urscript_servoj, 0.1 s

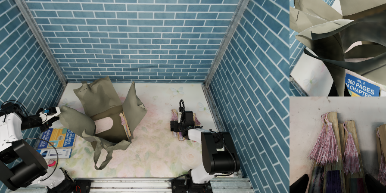R joints 2 89 33 5 0 0, 353 -292 20, 62 3 -78, 4 -100 -1, 90. L joints 41 83 71 -73 55 112, 282 364 218, 57 -59 -57, -82 -42 -38, 5. Camera -132 -58 880, 64 -1 -77, -1 -100 1
servoj([0.0315, 1.5515, 0.5735, 0.0878, -0.0056, -0.0076]) # right
rq_move(4) # right
servoj([0.7158, 1.4518, 1.2474, -1.2764, 0.9562, 1.9501]) # left
rq_move(242) # left

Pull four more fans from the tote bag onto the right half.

servoj([0.0358, 1.3906, 0.7039, -0.2027, 0.0000, -0.0022]) # right
rq_move(0) # right
rq_move(246) # left
